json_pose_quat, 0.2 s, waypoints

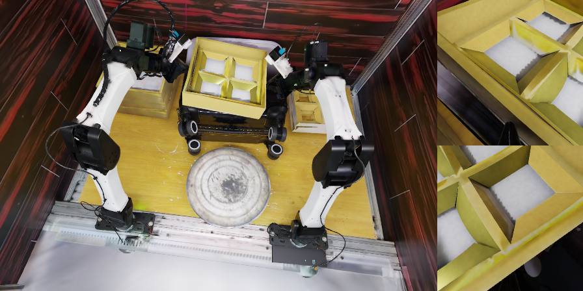R 452 -156 270, 36 68 -64, 81 -57 -16, 0. L 468 126 304, 49 -63 -60, -77 -63 4, 0. Camera -132 -25 914, 46 3 -89, 8 -100 1
{"right": {"position": [0.452, -0.156, 0.270], "rotation": [0.254, -0.820, -0.387, -0.337], "gripper": 0.000}, "left": {"position": [0.468, 0.126, 0.304], "rotation": [0.207, 0.813, -0.374, 0.396], "gripper": 0.000}}

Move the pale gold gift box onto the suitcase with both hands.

{"right": {"position": [0.449, -0.125, 0.282], "rotation": [0.302, -0.770, -0.424, -0.368]}, "left": {"position": [0.453, 0.093, 0.299], "rotation": [0.257, 0.789, -0.393, 0.396]}}
